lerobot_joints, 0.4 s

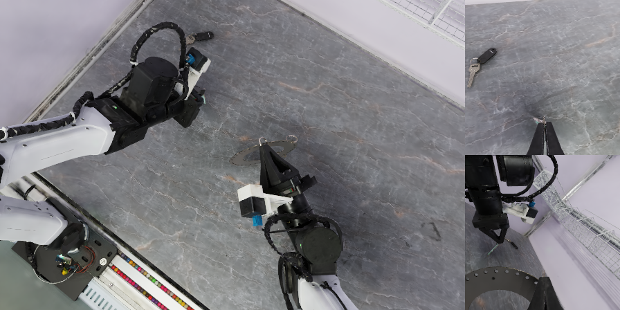R joints 39 118 45 83 -22 -43, 346 60 170, 47 87 16, 54 -43 72, 2. L joints -5 88 40 7 0 0, 401 266 75, 74 -7 -67, -10 -99 0, 1. Camera 169 7 769, 22 16 -96, 58 -81 0
{"right_j1.pos": 39.0, "right_j2.pos": 117.7, "right_j3.pos": 44.8, "right_j4.pos": 82.7, "right_j5.pos": -21.9, "right_j6.pos": -43.0, "right_grip.pos": 2, "left_j1.pos": -5.2, "left_j2.pos": 88.0, "left_j3.pos": 40.0, "left_j4.pos": 7.2, "left_j5.pos": -0.2, "left_j6.pos": 0.3, "left_grip.pos": 2}

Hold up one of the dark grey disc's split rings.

{"right_j1.pos": 39.0, "right_j2.pos": 117.7, "right_j3.pos": 44.8, "right_j4.pos": 82.7, "right_j5.pos": -21.9, "right_j6.pos": -43.0, "right_grip.pos": 0, "left_j1.pos": -4.8, "left_j2.pos": 87.7, "left_j3.pos": 30.2, "left_j4.pos": 16.7, "left_j5.pos": 0.3, "left_j6.pos": 0.8, "left_grip.pos": 0}
